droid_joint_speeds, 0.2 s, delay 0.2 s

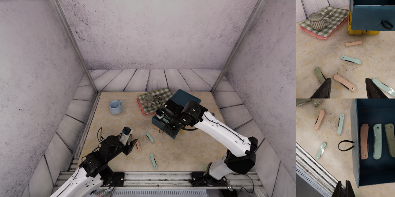R joints 55 90 104 -87 4 7, 196 -57 277, 22 19 -96, 72 -69 3, 9. L joints -41 24 26 -30 -1 -4, 181 152 197, 68 -57 -46, -62 -78 4, 48. Camera -129 57 903, 66 0 -75, 0 -100 0

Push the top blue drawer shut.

[0.21, 0.46, -0.36, 0.13, 0.55, 0.28, 0.92, 0.00, 0.00, 0.00, 0.00, 0.00, 0.00, 0.49]
